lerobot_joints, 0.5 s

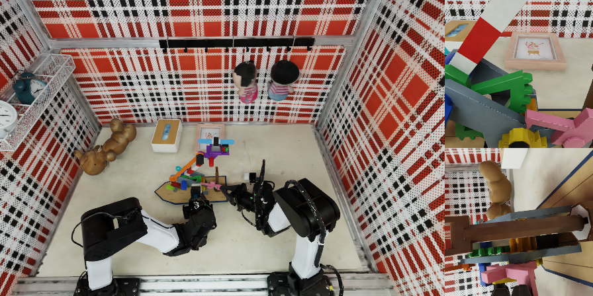R joints 25 105 21 71 -31 83, 319 -68 93, 55 81 -20, -11 -17 -98, 0. L joints -65 111 38 48 -66 -22, 298 22 103, 98 4 -18, 4 -100 0, 13. Camera -133 -64 879, 64 0 -77, -1 -100 -1
{"right_j1.pos": 24.6, "right_j2.pos": 105.5, "right_j3.pos": 20.6, "right_j4.pos": 71.0, "right_j5.pos": -30.6, "right_j6.pos": 82.5, "right_grip.pos": 0, "left_j1.pos": -65.1, "left_j2.pos": 110.5, "left_j3.pos": 38.5, "left_j4.pos": 48.5, "left_j5.pos": -65.7, "left_j6.pos": -21.7, "left_grip.pos": 14}

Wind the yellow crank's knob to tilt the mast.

{"right_j1.pos": 24.6, "right_j2.pos": 105.5, "right_j3.pos": 20.6, "right_j4.pos": 71.0, "right_j5.pos": -30.6, "right_j6.pos": 82.5, "right_grip.pos": 0, "left_j1.pos": -64.1, "left_j2.pos": 110.2, "left_j3.pos": 35.3, "left_j4.pos": 52.0, "left_j5.pos": -65.0, "left_j6.pos": -20.6, "left_grip.pos": 11}
